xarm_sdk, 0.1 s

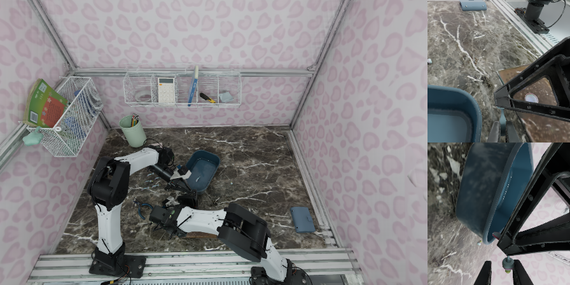R 267 37 99, 89 -21 -41, 45 17 88, 22. L 286 68 95, -37 -82 -44, -93 33 17, 8. Camera -91 -70 877, 64 5 -76, 7 -100 0
right.set_servo_cartesian([267.0, 37.0, 98.9, 115.3, 14.4, 83.3])
right.set_gripper_position(205)
left.set_servo_cartesian([286.0, 68.0, 94.7, 159.2, -61.7, -91.0])
left.set_gripper_position(74)

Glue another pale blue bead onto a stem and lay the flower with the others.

right.set_servo_cartesian([266.7, 20.4, 106.3, 117.5, 10.9, 82.4])
right.set_gripper_position(208)
left.set_servo_cartesian([291.0, 84.9, 94.9, 160.0, -59.8, -90.4])
left.set_gripper_position(0)
